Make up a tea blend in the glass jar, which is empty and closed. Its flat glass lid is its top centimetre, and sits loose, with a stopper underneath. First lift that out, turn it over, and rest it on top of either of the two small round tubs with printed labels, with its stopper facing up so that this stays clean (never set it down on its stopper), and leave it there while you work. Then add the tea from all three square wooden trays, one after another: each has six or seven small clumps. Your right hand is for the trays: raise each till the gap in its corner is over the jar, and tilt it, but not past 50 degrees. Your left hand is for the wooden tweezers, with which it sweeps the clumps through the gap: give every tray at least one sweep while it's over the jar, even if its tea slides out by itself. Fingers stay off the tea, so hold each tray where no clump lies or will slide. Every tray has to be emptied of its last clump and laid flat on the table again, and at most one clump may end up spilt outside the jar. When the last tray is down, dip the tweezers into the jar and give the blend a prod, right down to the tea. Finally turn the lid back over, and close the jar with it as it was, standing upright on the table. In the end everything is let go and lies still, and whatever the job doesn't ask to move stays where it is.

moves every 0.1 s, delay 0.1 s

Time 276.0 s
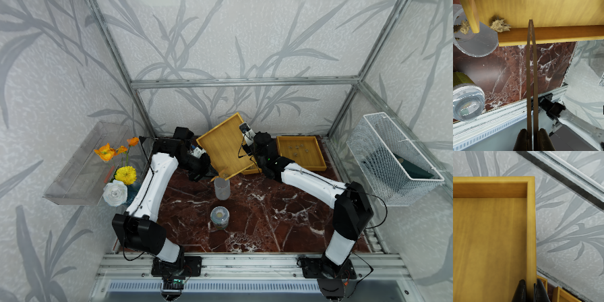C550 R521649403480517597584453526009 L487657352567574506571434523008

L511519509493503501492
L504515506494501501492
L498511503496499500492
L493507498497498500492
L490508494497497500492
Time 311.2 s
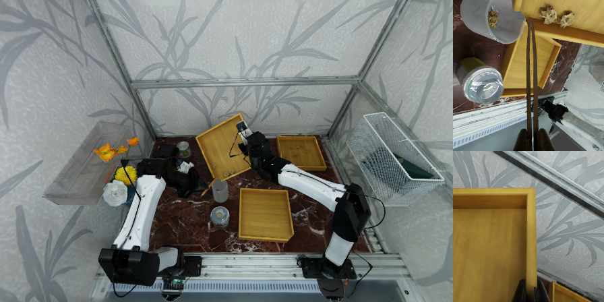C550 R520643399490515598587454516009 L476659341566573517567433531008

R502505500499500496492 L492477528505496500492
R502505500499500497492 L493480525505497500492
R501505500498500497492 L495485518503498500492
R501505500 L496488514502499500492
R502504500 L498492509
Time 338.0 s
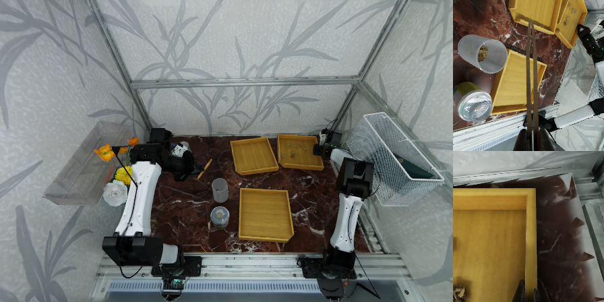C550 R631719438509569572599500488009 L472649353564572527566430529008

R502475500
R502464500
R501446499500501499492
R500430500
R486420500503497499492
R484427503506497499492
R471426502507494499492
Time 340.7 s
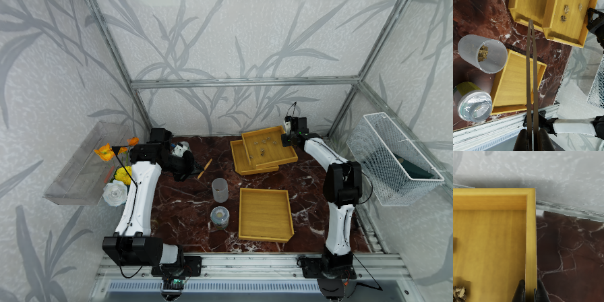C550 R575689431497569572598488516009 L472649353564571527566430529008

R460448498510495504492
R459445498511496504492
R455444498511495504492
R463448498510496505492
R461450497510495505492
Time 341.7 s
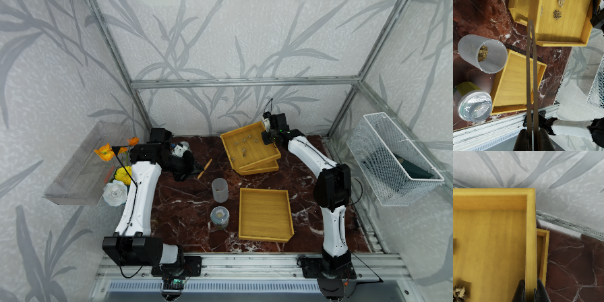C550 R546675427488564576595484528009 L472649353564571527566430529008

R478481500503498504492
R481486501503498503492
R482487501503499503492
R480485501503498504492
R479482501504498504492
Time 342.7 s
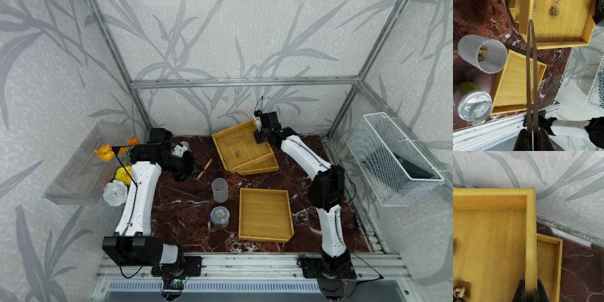C550 R537672425486563576593482532009 L472649353564571527566430529008

R486484502503499505492
R489484503503499505492
R490484504504499505492
R490485503504499505492
R490485502504499505492
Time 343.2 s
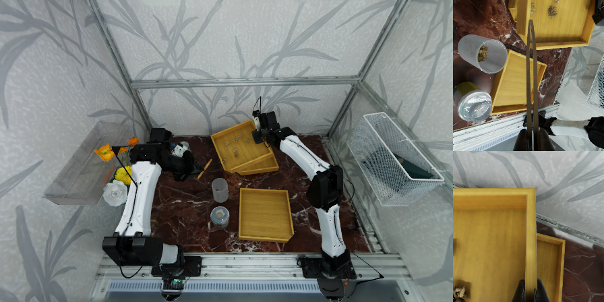C550 R535672425485563576593482533009 L472649353564571527566430529008

R491485503504499505492
R492487502503499504492
R495490503503500503492
R497496502
R498500501
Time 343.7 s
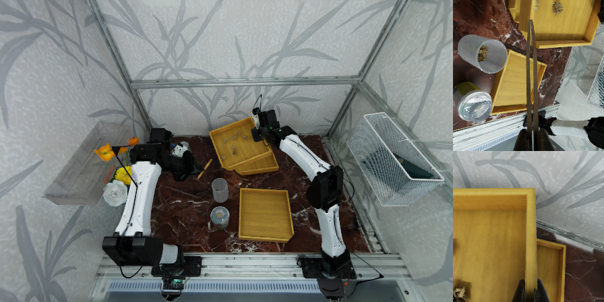C550 R534667426483560578594484532009 L472649353564571527566430529008

R499502501
R499503500
R499503500
R500504499
R500504499
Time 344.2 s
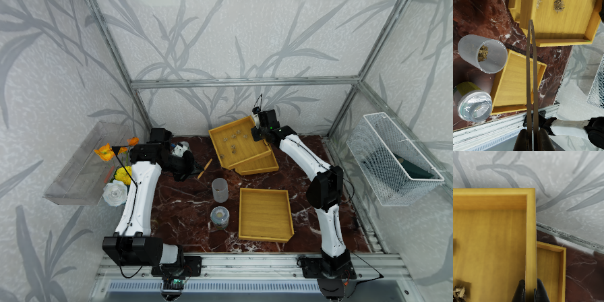C550 R533667426483559579594485532009 L472649353564571527566430529008

R500504499
R500504499
R500503499
R500503499
hold
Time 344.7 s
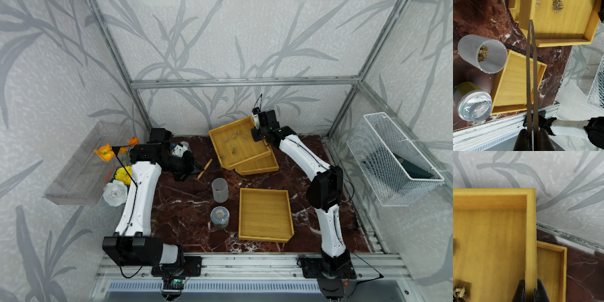C550 R533668426483559579594485532009 L472649353564571527566430529008

hold
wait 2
R498500495
R495500490
R492500482502500501492
R490492476504500502492
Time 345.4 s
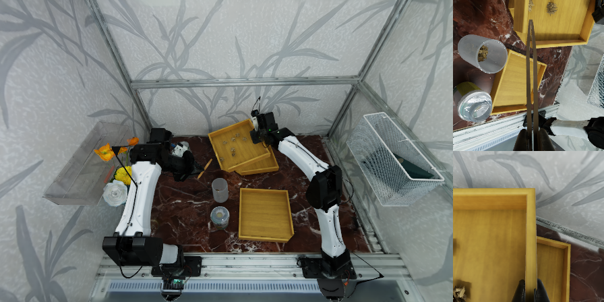C550 R532672424483562577593485533009 L472649353564571527566430529008

R493476476508501503492
R494457481513502504492
R498444488517503503492
R501446491517503501492
R503449493517504499492
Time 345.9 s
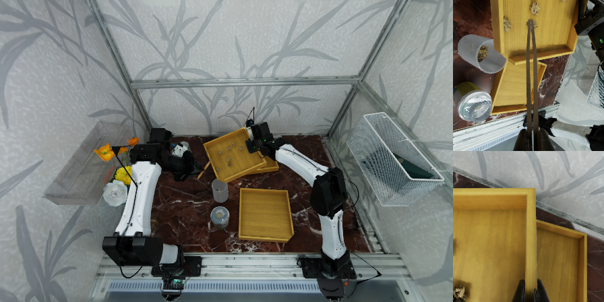C550 R525675415480560578592484536009 L472649353564571527566430529008

R506452494517503497492
R506453493517503496492
R506451492517503496492
R506449492518503496492
R505448491518503497492
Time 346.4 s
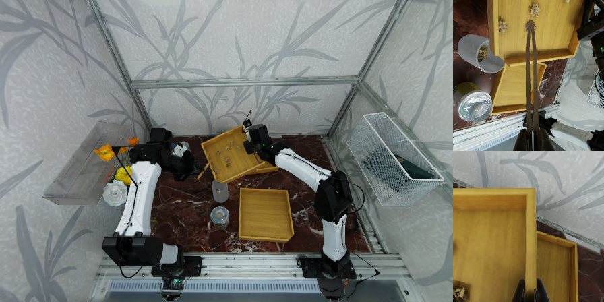C550 R524670412483552584591475534009 L472649353564571527566430529008

R506449491518503497492
R506451491518503497492
R506452490518503497492
R506453489517504497492
R506453489517504497492
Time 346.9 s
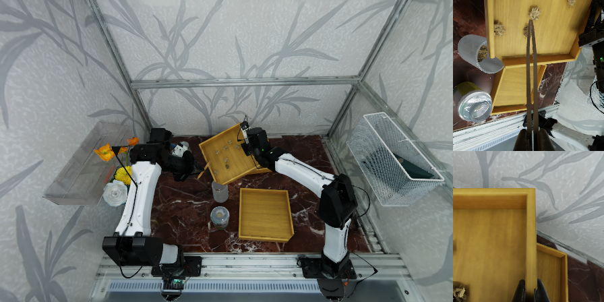C550 R521664409484542590589466531009 L472649353564571527566430529008

R506455488517504497492
R506457487516504497492
R506459487516504497492
R506462487515504496492
R506464486515504496492
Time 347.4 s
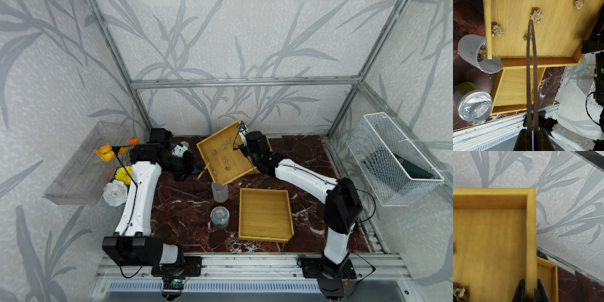C550 R519657405485530594587459527009 L472649353564571527566430529008

R507468488513505497492
R508471490511505497492
R509476494508505498492
R511479496506505499492
R512481497505505499492
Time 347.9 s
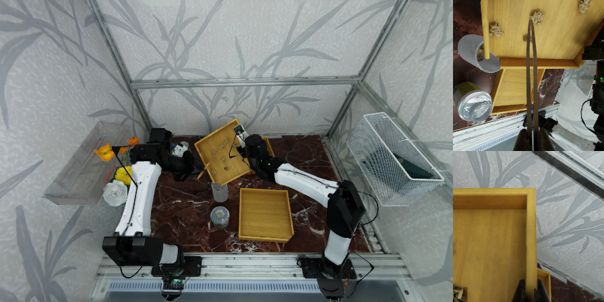C550 R517652402485521597586454523009 L472649353564571527566430529008

R513482497504505499492
R513483497504505499492
R513483497504505499492
R512484498504504500492
R510486499503503500492
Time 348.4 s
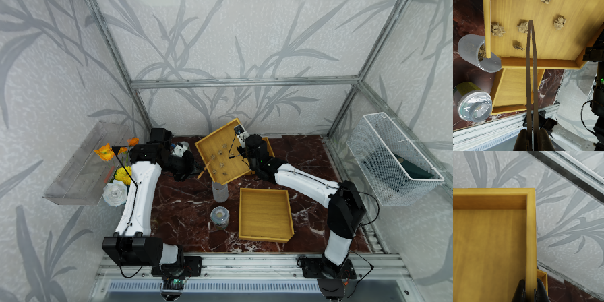C550 R518651401487519597585452521009 L472649353564571527566430529008

R506489500503502501492
R503491500
R501494501
R499497501
R499499501
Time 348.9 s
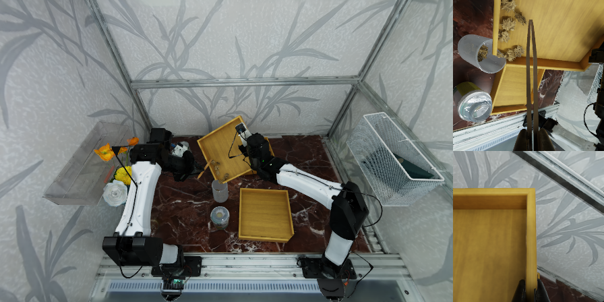C550 R520648401490517598585451517009 L472649353564571527566430529008

hold
hold
hold
hold
hold
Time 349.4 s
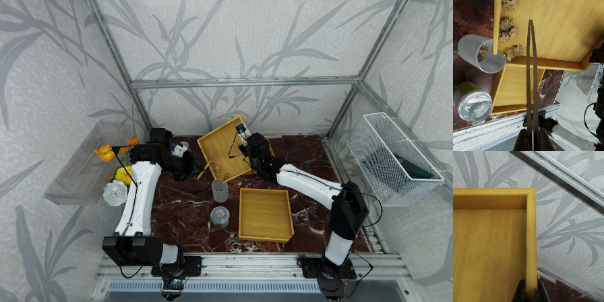C550 R520647401490516598586451517009 L472649353564571527566430529008

hold
hold
hold
hold
hold
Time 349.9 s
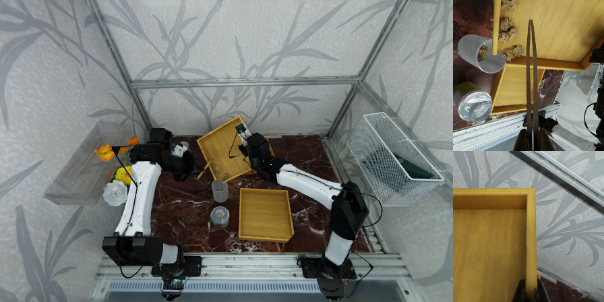C550 R520647401490516598586452517009 L472649353564571527566430529008

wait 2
L505502498500502500492
L510504496499504500492
L521509493497509500492
L529514490494512500492
L534518490492514501492
L535520491491514501492
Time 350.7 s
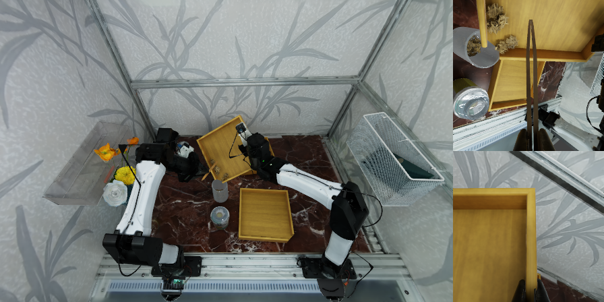C550 R520647401490516598586452517009 L480651351567572518568431523008

L531519495492512501492
L526517498493510501492
L518515506494506501492
L513514512494504501492
L506511512495501501492
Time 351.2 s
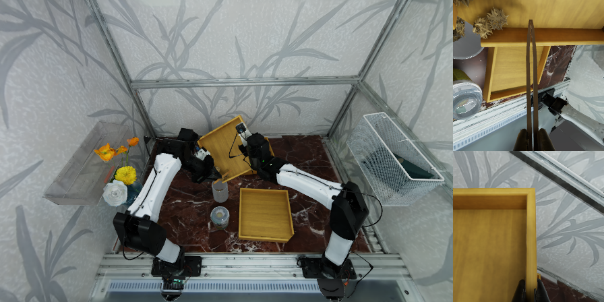C550 R520647401490516598586452517009 L489658350567574502572434521008

L502508508496500501492
L495506501497498500492
L491506497497497500492
L488509494496496501492
L485511492495495502492
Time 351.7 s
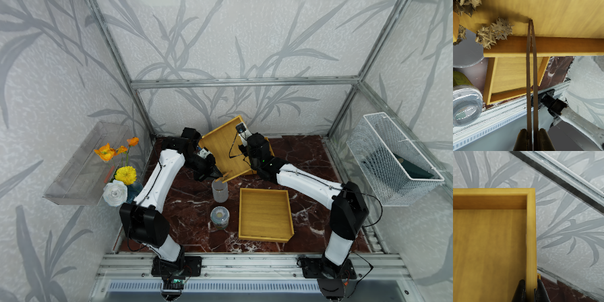C550 R520647401490516598586452517009 L489661353567574500572435524008

L482513490494494503492
L482514489494494504492
L482514487494494504492
L484514487494495504492
L484513487494495503492
